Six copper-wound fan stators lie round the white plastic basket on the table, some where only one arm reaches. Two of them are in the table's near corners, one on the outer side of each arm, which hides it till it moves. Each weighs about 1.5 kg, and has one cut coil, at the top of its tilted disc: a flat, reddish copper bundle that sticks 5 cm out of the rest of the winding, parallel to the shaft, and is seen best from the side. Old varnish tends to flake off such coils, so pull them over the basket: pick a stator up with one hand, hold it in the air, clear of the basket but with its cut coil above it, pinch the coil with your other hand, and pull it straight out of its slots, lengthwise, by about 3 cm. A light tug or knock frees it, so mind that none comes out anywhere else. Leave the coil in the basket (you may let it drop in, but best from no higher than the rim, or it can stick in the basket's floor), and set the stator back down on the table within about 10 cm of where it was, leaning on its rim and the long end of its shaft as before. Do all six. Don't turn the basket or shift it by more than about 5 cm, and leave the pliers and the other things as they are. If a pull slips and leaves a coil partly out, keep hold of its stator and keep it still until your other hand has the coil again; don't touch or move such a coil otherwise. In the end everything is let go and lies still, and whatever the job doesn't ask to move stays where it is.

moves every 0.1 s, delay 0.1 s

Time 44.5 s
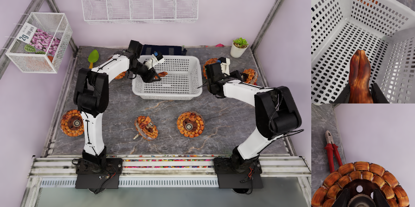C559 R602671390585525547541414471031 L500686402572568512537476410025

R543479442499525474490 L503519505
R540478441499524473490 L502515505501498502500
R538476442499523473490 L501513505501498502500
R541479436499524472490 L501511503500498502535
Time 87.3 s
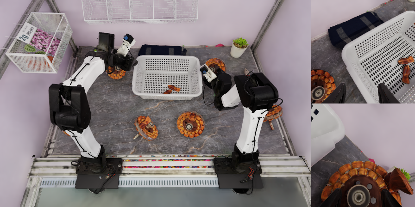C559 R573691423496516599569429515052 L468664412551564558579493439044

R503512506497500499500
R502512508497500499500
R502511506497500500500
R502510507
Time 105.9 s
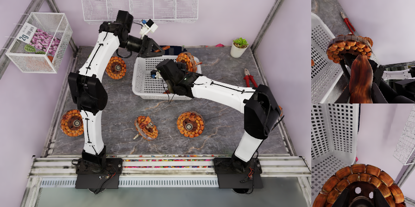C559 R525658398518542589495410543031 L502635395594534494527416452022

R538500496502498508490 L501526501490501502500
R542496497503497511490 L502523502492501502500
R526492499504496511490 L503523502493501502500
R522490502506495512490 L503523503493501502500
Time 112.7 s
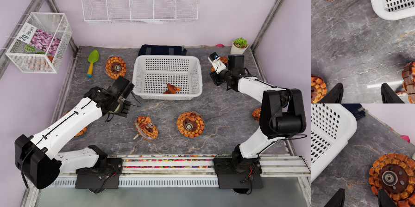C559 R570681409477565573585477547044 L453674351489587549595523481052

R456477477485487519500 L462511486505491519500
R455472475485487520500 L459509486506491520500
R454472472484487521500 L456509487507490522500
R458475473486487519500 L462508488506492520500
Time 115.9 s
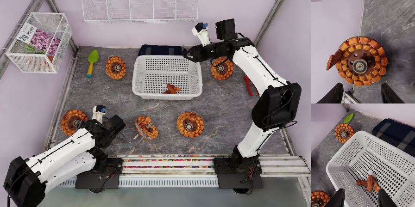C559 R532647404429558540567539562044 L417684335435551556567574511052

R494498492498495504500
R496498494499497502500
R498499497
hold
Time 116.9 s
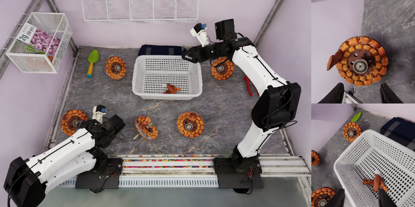C559 R530647402425556536563543565044 L417684335435551556566574510047

L495509506499503499500
L495512507498504499500
L496513509498506498500
L495513513499507497500
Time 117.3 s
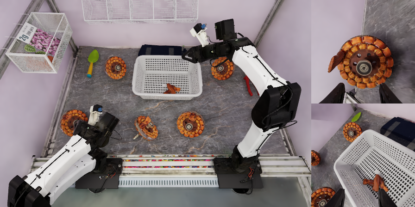C559 R530647402425556536563543565044 L412685335433550555566574512047

L495514517500507497500
L495514520501508498500
L496513523502508498500
L496510523504508497500
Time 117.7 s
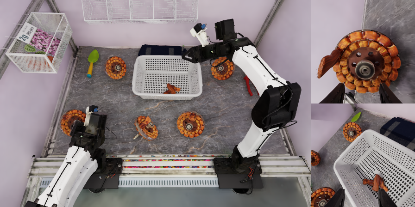C559 R530647402426556536564543564044 L406691336432552551566574512047

L498507523504507497500
L502503521505508497500
L503503520505507498495
L503505517505506498494
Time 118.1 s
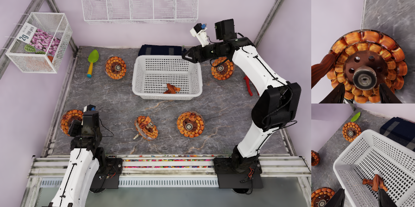C559 R531647402426556536564542564044 L404692339433552553566574511045

L502505514505504498500
L501505513505504498500
L500504513505504497500
L500505511504503497500
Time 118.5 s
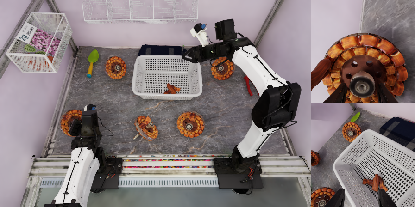C559 R531647402426556536564542564044 L403694340433553552566574511042

L501505510503503497500
L504504511504504498500
L504503510504504498500
L505502510505504498460
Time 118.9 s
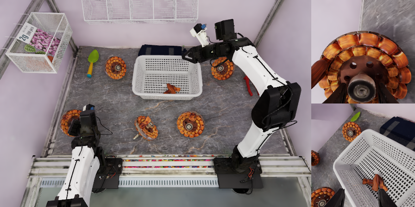C559 R531647402426556536564543564044 L402695340433554551567574510042

L505501509505504498460
L505501508504503498470
L505501508504503498470
L504501508504503498470
L503501507504503498490
L503501507504502498490
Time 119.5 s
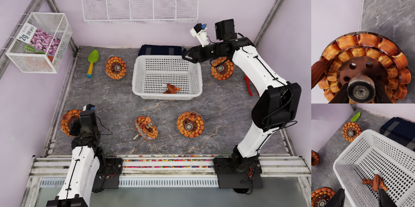C559 R531647402426556536564542564044 L402695340433553551566574510032

L504501508504503498490
L504501507504502498490
L503501506504502498490
L503501506504502498490
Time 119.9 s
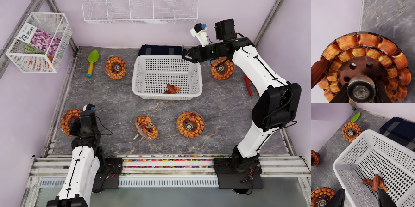C559 R531647402426556536564542564044 L402695341433553552566574511032

L503501505503502498490
L504501505503502497490
L504501504502502497490
L504501504502502497490
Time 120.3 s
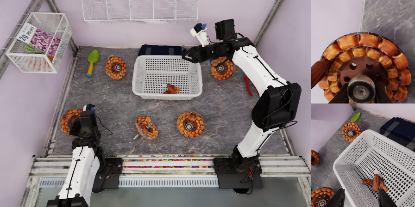C559 R531647402426556536564542564044 L402695341433552553566574511032

L504501504502502497490
L504501504502502497490
L504501504502502497490
L504501504502502497490
L504501504502502497490
L504501504502502497514
L504501504502502497511
L504501504502502497510
hold
L499499498
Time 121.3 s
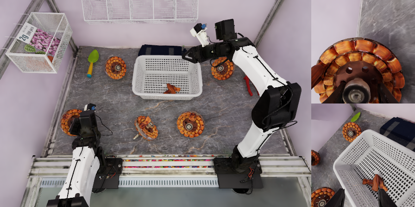C559 R531647402426556536564542564044 L403695343436552556569572511042

L499499497
L498498500
L497498502499498501500
L497497504
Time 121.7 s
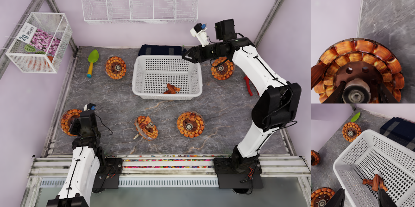C559 R531647402426556536564542564044 L403695343436553555569572512042

L497496505499498501500
L498495504
L498495503
L499494503
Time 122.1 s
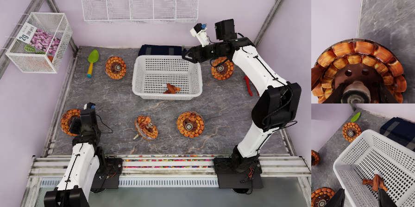C559 R531647402426556536564542564044 L402696343434553553568572511042

L499494503
L499494503
L499494502501499501460
L499494502501499501460
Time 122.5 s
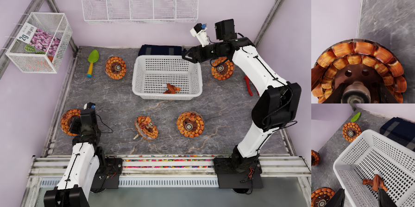C559 R531647402426556536564542564044 L402695343433552553567573513030

L502499502500501499471
L502499502500501499471
L502499502500501499470
L502499502
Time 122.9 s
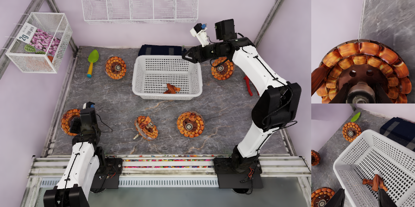C559 R531647402426556536564542564044 L402695344433552553567573513031

L502499501
L501499501
L501499501
L501499501
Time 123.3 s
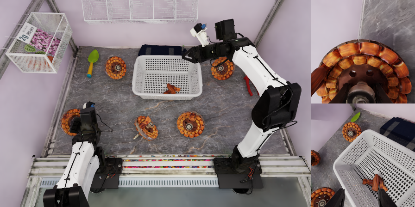C559 R531647402426556536564542564044 L402695344433553553567573512031

L501499501
L501499501
L501499502
L501499502
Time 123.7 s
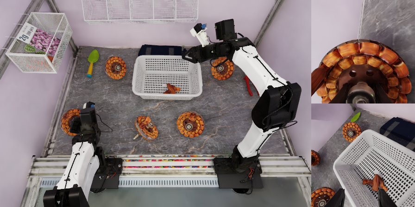C559 R531647402426556536564542564044 L402695343434553553568573512031

L501499502
L501499502
L500499502
hold
R499495496497499498500 L499496504
R497489491494499495500 L498492505
R488479489493498493500 L496486509
R480476490493498492500 L494481511
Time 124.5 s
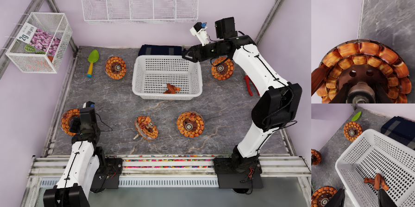C559 R529640400426557536564542565044 L402694344434555552569572511031

R472491493492497491500 L491473516503500502490
R469505494490497490500 L488465520505500503490
R473515497489498491500 L485455525507500504490
R479518500490499492500 L481445529509500505490
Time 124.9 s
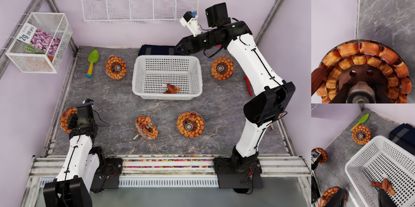C559 R517633398427561530561539569044 L401693346438562547572569503031

R487517501492500494500 L489439527511503509490
R491514502495501495500 L497431524513505514490
R496512502496501497500 L506424525516507519490
R498510503496501497500 L498426524519502520490
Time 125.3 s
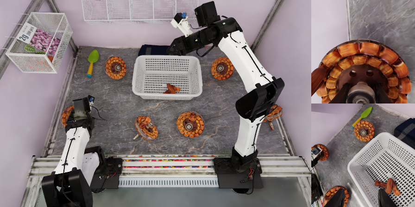C559 R513635398428564527561539569044 L406691348448570548575564487031

R500510505497501498500 L485427522522495519490
R500510505497501498500 L473428520525489519490
R501511504497501498500 L469428519526486519490
R501511504497501498500 L468428520527486519490
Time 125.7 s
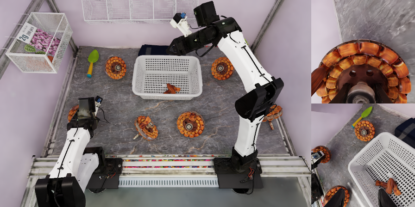C559 R513634398429565527561539568044 L410691348453573550574563478031

R501510504497501498500 L468427521527486519490
R501508503497501498500 L469430520527486519490
R501503502 L481428522524490520490
R501498501 L487439519521491519490
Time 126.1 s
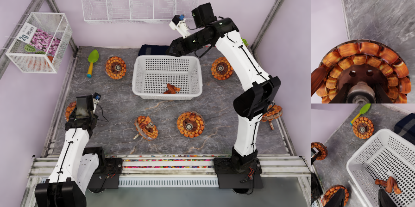C559 R513638399430567525563540567044 L409682351448565556571569485031

R501496500 L500445522517495519490
R501498500 L509451524515498518490
L508456522513497517490
L509456524514495518490
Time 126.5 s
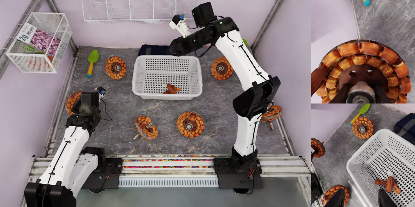C559 R513637399430567525563540567044 L417673357450558565561576479031

L508456526515493519490
L504457524516491519490
L506456528518491519490
L507453530520491520490
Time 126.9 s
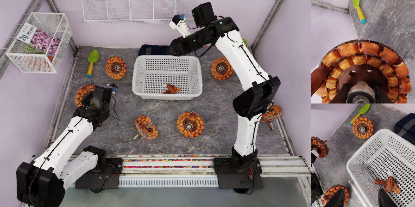C559 R513637399430567525563540567044 L426670364452554569551581471031

L505453529520490519490
L508453531522490519490
L509453530522489519490
L507455528522488519490
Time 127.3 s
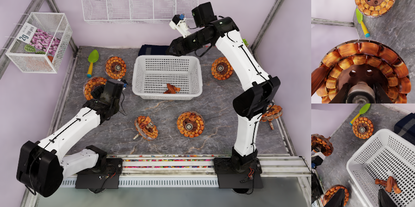C559 R513637399430567525563540567044 L435667373453546575537588469031

L510456527521487518490
L511456526522486518490
L511456524522485517490
L512458523522485516490
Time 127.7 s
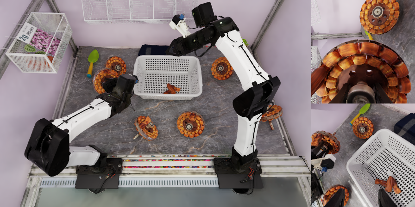C559 R513637399430567525563540567044 L445665383453537580522593469031

L513460521521484515490
L513461521521483514490
L514463520520483512490
L515465518520483511490
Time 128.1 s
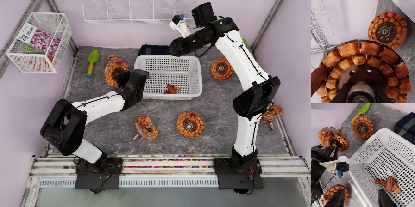C559 R513637398430567525563540567044 L456663394452527583507596473031

L515467516519483510490
L507469508518482506490
L506470505517482504490
L506471504516483503490
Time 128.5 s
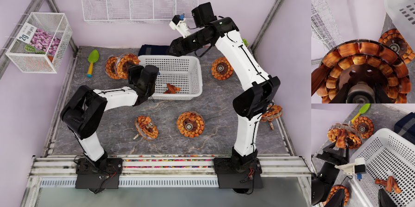C559 R513637398430567525563540567044 L468661403449516585493597478031

L509474507515483502490
L514478509514485501490
L520481508513488500490
L524483508513491499490
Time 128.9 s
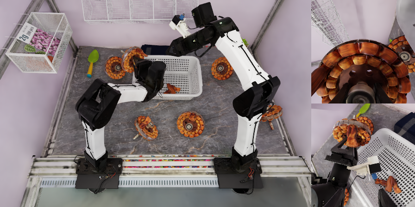C559 R513637398430567525563540567044 L475659410444508583487597482031

L524485506512493498490
L527485501514497494490
L527485496514500490490
L527485493515502489490
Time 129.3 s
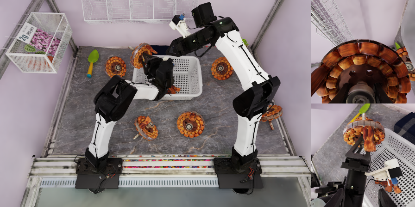C559 R513637398430567525563540567044 L485660413441501581484598487031

L520486493513503489490
L518487493513505489490
L515490491511507490490
L515491492511508491490
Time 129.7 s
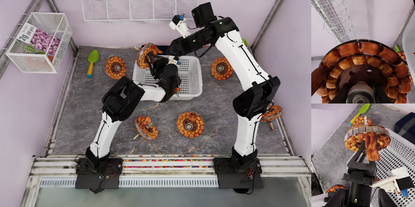C559 R513637398430567525563540567044 L490657410439499580493600495031

L515493494510509493490
L516494495510510494490
L516495495509511495490
L516496495509512496490
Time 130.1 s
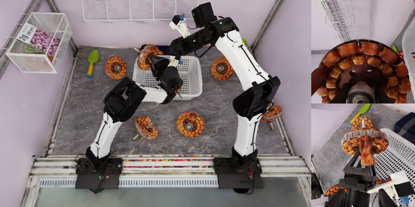C559 R513637398430567525563540567044 L491657408439500579499600500031

L515496498508512498490
L513498497508512498490
L512500496507512500490
L512501498506513501490
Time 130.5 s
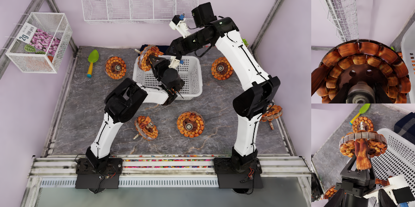C559 R513637398430567525563540567044 L492656406438500579505600504031

L512502500505513503490
L513503501504513505490
L513501502504513505490
L513500503504514505490
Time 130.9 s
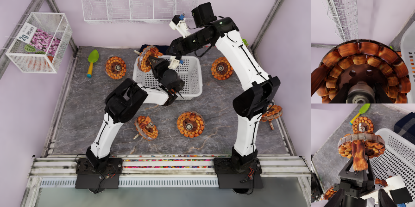C559 R513637398430567525563540567044 L491656405437501578508600505031

L514501503503514506490
L514499504503514506490
L515493507504513505490
L515487509505513504490
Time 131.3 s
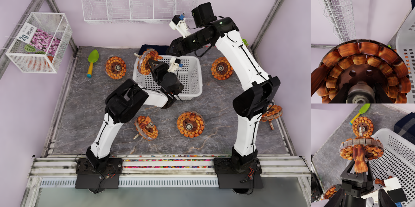C559 R513637399430567525563540567044 L491660403439501579505600503031

L513484509506512503490
L511486508505510502490
L508488506504508501490
L505489503503505501490
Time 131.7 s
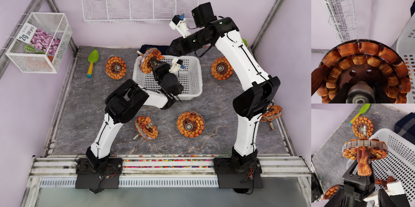C559 R513637399430567525563540567044 L494659405445497584502600505031

L502491502503503500490
L499491500
L497492499502499497490
L496493498502498497490
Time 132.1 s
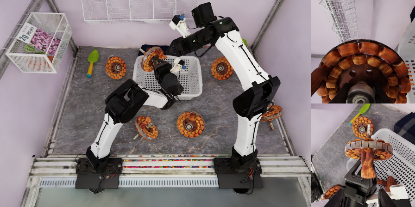C559 R513637399430567525563540567044 L496659406449495586500600505031

L496494498502498497490
L497496498501498497490
L497498499
L498499499
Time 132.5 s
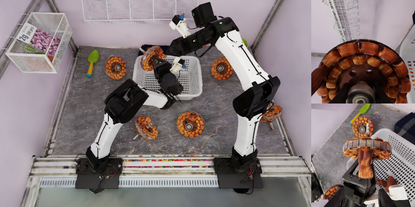C559 R513637399430567525563540567044 L495657406449495586502600507031

L498501499
L499503500
L499503500
L499503500
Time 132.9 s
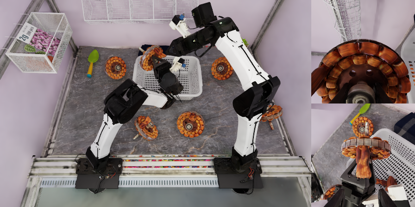C559 R513637399430567525563540567044 L495656406448495585503600508031

L500502501
hold
hold
hold
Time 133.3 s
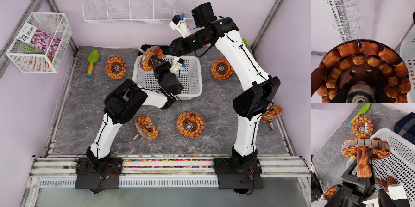C559 R513637399430567525563540567044 L495657406448496585503600507031

hold
hold
R495506502498501502500
R489512505496502504500
R484518508494503506500
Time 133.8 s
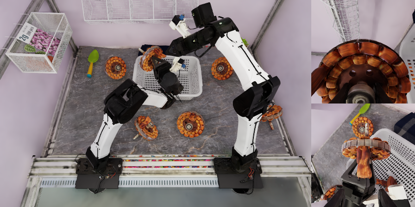C559 R512640399430567525563543565044 L495657406448496585503600506031

R481519510493503507500
R477518510495502507500
R476518509497501505500
R477520509497500503500
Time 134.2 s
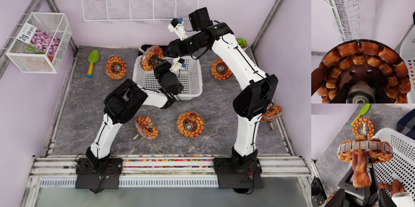C559 R508643401427563525562548562044 L495657406448496585503600507031

R479521509
R484521509
R487520507
R490516505
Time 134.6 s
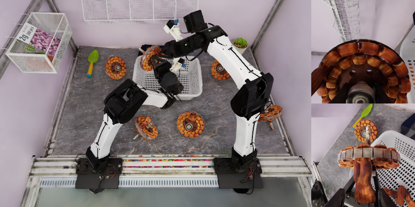C559 R504645402426562524562550561044 L495657406448496585503600507031

R492515504
R493516504
R494517504497500498500
R494517504497500498500
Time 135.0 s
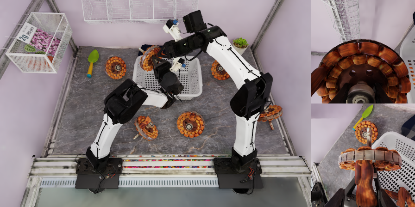C559 R504645402425562524561550561044 L495657406448496585503600507031

R495514503498500499493
R497508502499500499493
R500501502501500500495
hold
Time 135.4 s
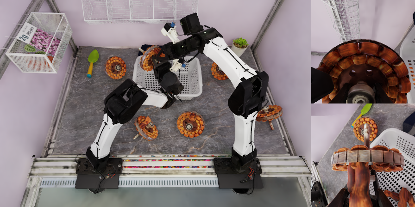C559 R502649403426563523562551560037 L495657406448496585503600507031

hold
hold
R501501500500501499482
R501501500500501499482
